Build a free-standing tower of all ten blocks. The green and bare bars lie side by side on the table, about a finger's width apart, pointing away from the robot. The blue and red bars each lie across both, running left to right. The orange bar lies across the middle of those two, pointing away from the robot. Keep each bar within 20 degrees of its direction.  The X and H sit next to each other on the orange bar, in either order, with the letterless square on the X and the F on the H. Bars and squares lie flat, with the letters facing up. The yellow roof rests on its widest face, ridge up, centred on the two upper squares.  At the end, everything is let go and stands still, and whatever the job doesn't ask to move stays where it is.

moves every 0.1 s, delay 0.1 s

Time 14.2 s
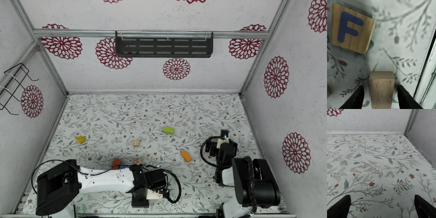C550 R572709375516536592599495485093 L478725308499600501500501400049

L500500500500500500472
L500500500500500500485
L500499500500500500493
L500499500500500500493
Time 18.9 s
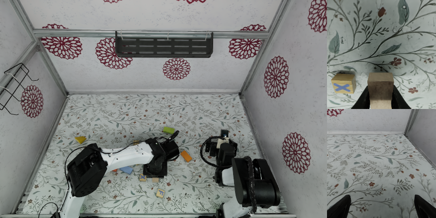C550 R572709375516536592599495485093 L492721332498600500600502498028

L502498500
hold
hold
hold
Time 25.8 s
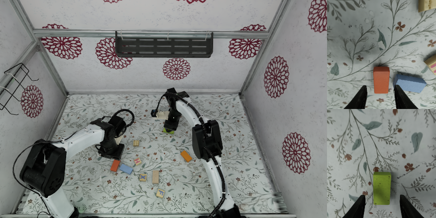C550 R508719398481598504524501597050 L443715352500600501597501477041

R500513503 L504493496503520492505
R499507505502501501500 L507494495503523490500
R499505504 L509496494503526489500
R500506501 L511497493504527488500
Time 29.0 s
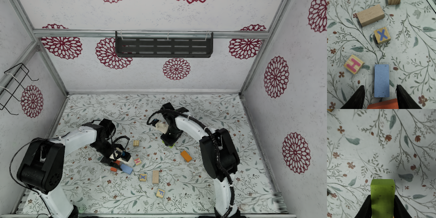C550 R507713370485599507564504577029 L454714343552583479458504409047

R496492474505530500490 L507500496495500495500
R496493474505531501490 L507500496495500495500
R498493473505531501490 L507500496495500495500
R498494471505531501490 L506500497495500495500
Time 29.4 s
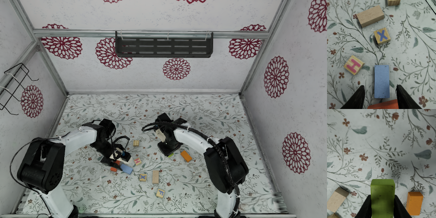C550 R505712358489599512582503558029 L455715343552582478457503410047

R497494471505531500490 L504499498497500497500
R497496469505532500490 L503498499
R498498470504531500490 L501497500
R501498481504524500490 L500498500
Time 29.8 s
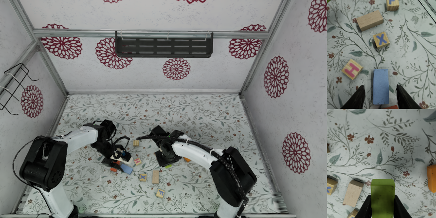C550 R504712344493599515594502534029 L456715342555580476457502410047

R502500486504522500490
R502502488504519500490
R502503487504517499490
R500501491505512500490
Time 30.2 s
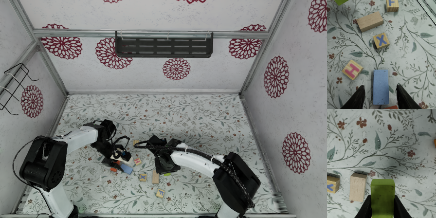C550 R504714337496599515599502516029 L456715342555580475457501409047

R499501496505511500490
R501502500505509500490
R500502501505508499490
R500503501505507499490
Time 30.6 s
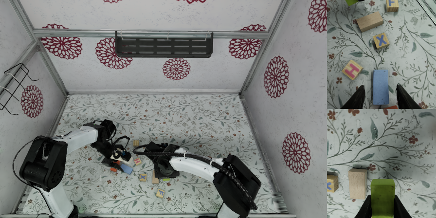C550 R503716333498599515600502506029 L456715342555580475457501409047

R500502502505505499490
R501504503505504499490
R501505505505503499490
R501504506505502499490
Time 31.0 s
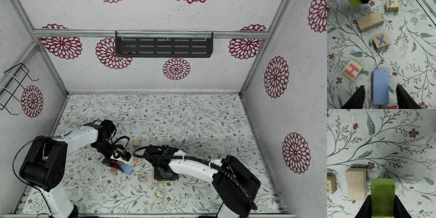C550 R503717331498599516600502501029 L456715342555580475457501409047

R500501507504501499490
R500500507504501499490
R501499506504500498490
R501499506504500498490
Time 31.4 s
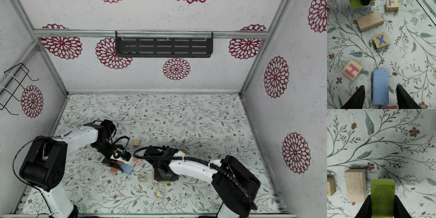C550 R503718331498599517600502500029 L456715342555580475457501409047

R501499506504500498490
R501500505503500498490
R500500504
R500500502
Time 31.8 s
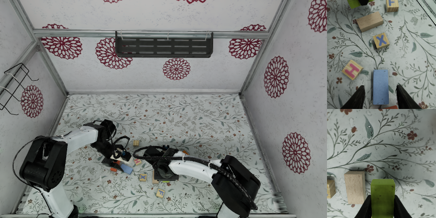C550 R503718332499598519600501500029 L456715342555580475457501409047

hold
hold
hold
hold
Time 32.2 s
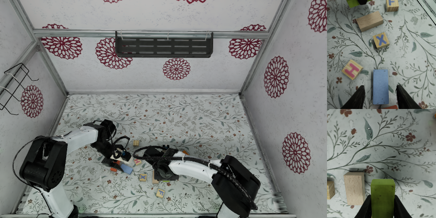C550 R504718332500598520600500500029 L456715342555580475457501410047

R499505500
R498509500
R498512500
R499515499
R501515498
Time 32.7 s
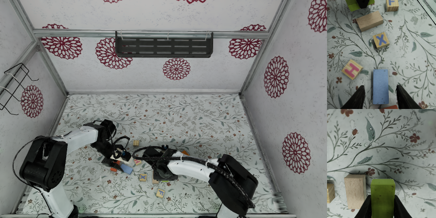C550 R503720333499598520600501501029 L456715342555580475457501410047

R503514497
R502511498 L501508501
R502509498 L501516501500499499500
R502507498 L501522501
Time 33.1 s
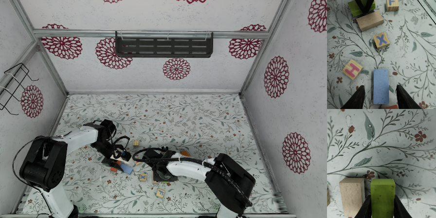C550 R502723333499598520600501500029 L456715342555580476457502410047

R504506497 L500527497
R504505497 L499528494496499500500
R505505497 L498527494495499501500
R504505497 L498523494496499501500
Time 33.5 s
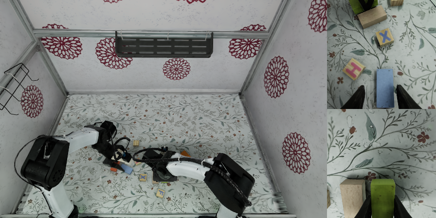C550 R502723333498598521600502501029 L457718343556580478458505410047

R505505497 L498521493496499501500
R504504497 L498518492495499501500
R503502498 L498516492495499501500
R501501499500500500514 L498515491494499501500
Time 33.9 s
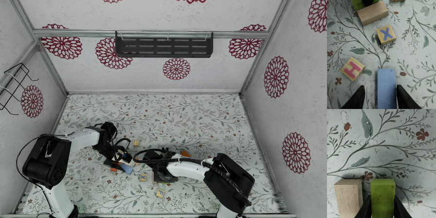C550 R503724332499598520600501500029 L457720344556580479458506410047

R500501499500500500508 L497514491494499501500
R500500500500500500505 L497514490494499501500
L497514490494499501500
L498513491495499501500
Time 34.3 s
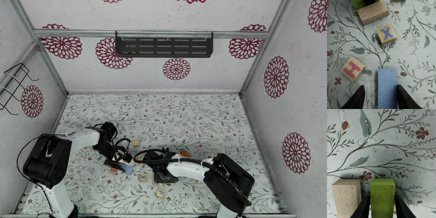C550 R503725332500598520600500500037 L457721344557580479458506409047

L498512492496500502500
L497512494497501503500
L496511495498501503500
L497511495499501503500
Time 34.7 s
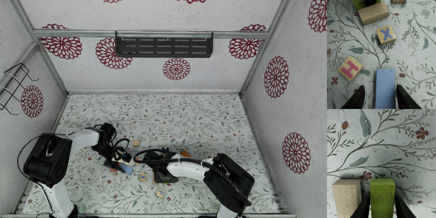C550 R503725332500598520600500500037 L456723343558578477460503408047

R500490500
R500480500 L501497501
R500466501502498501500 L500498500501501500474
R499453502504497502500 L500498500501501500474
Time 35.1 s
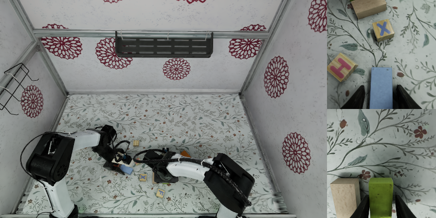C550 R504724332501598519600499500037 L456725342557579476460501408041

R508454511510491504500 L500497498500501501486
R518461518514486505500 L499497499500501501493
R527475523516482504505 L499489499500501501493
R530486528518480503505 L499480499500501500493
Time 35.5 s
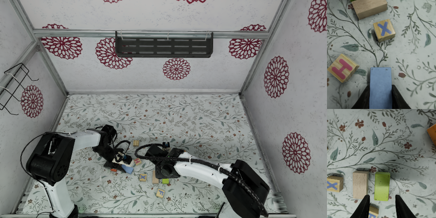C550 R505712335493596527600505507038 L456725342556579476460501408028

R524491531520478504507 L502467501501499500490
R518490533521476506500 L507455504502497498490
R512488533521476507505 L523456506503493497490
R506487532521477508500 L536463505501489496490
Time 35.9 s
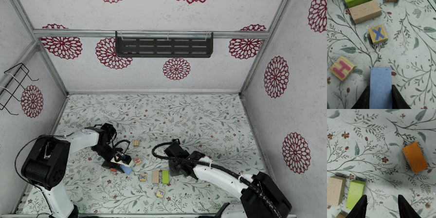C550 R518712341487591539597504523046 L456718341554581476459500409028

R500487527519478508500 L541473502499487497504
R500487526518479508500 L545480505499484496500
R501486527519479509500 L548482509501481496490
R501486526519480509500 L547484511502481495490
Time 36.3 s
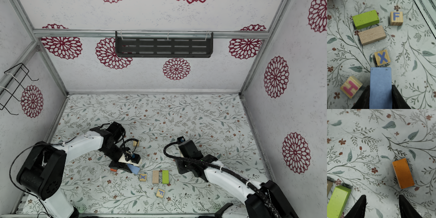C550 R524713348478585547593504537048 L467713338554582479466499406028

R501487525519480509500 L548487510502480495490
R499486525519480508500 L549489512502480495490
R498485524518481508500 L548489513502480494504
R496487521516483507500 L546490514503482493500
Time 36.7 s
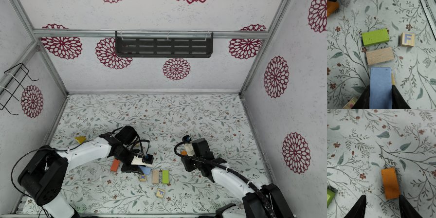C550 R529714353468579553588503548048 L480712335555582487479498402028

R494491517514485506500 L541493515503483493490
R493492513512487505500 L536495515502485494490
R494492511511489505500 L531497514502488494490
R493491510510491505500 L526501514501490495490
